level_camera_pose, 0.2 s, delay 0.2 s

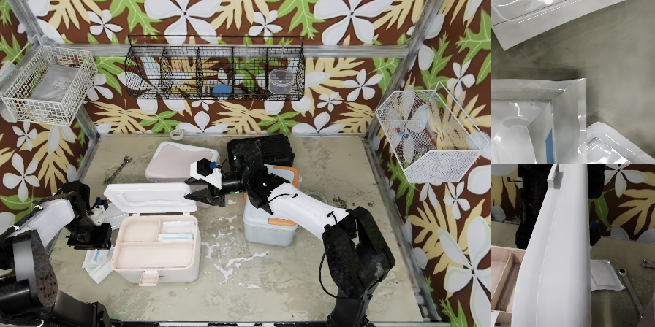R -147 629 416, -98 21 -4, -7 -14 99, 42. L -436 833 346, 0 100 0, 100 0 3, 41. Camera 876, 0 78 63, 100 0 0
R463657354402521496493486599042 L391708336500600500600500503041

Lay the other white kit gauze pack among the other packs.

R463657354402521496493486599041 L392700334501600497600499504047
